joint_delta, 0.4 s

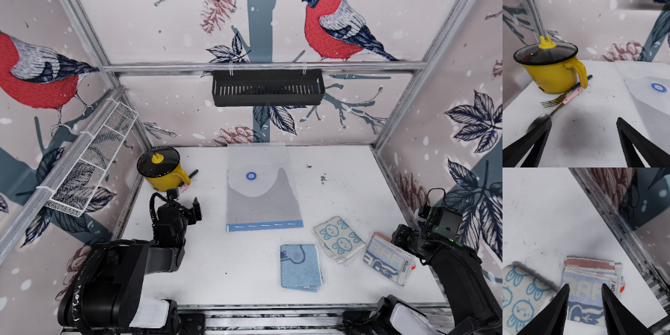R joints -31 59 33 -33 -3 2, 224 -430 96, 47 -23 -85, -52 -85 -6, 41. L joints -1 87 16 53 -7 -4, 369 314 100, 94 11 -33, 12 -99 1, 91. Camera -51 63 796, 64 0 -77, -1 -100 -1

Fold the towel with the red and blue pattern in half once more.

R420566571342499441499
